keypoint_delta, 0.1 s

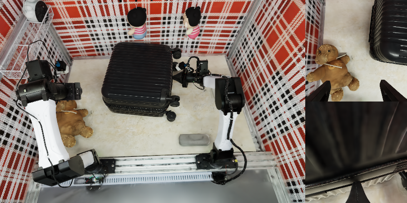R 122 836 654, -89 35 29, 31 2 95, 0. L -349 613 408, -1 83 56, 100 0 3, 73. Camera 930, 0 86 50, 100 1 0

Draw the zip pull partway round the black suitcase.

R472498493493490480489490481 L500500500495500500504500500
